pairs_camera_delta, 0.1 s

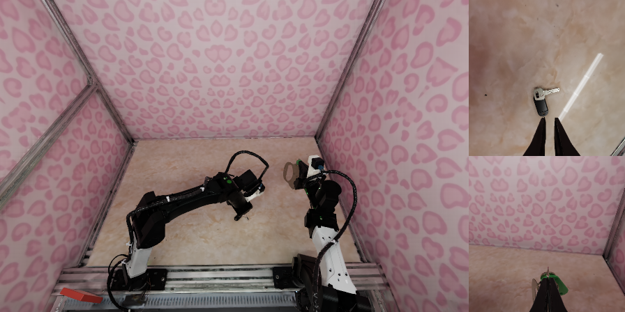R 260 33 764, -16 -74 65, 99 -12 11, 1. L 41 220 835, 27 51 82, 51 65 -57, 10. Camera 885, -1 -64 -77

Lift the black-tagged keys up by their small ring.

R: position x=+1 y=+0 z=-1 rotation rx=+0.5 ry=+0.8 rz=+0.1 grip=-1 | L: position x=-4 y=+13 z=+10 rotation rx=-2.6 ry=-5.9 rz=+1.8 grip=-1
